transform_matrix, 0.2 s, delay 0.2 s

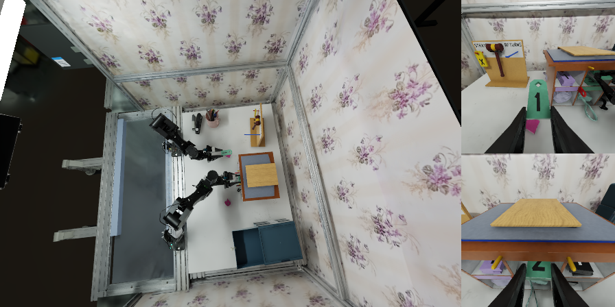R 412 -17 139, 98 -1 -19, -1 -100 -1, 34. L 319 160 139, 99 -2 -10, -2 -100 -1, 33. Camera 352 -168 1279, 3 27 -96, 99 -11 0
right matrix: 0.186 -0.007 0.982 0.412 -0.011 -1.000 -0.005 -0.017 0.982 -0.010 -0.187 0.139; gripper: 0.034
left matrix: 0.100 -0.022 0.995 0.319 -0.012 -1.000 -0.021 0.160 0.995 -0.010 -0.100 0.139; gripper: 0.033

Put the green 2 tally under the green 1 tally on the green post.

right matrix: 0.205 0.011 0.979 0.426 0.011 -1.000 0.009 -0.012 0.979 0.009 -0.205 0.127; gripper: 0.022
left matrix: 0.100 -0.023 0.995 0.319 -0.012 -1.000 -0.022 0.160 0.995 -0.010 -0.100 0.139; gripper: 0.022
